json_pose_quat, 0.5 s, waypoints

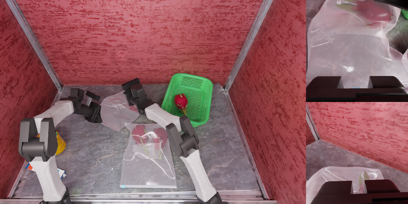R 558 73 107, 77 52 -36, 56 -83 1, 0. L 430 233 48, 33 -55 -76, -62 -74 26, 10. Camera -119 -61 886, 64 -1 -77, 0 -100 1
{"right": {"position": [0.558, 0.073, 0.107], "rotation": [0.164, -0.787, -0.244, -0.543], "gripper": 0.000}, "left": {"position": [0.430, 0.233, 0.048], "rotation": [0.227, 0.896, -0.282, 0.257], "gripper": 0.010}}

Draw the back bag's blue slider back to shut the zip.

{"right": {"position": [0.550, 0.068, 0.078], "rotation": [0.157, -0.805, -0.248, -0.515]}, "left": {"position": [0.476, 0.284, 0.029], "rotation": [0.208, 0.904, -0.297, 0.225], "gripper": 0.000}}
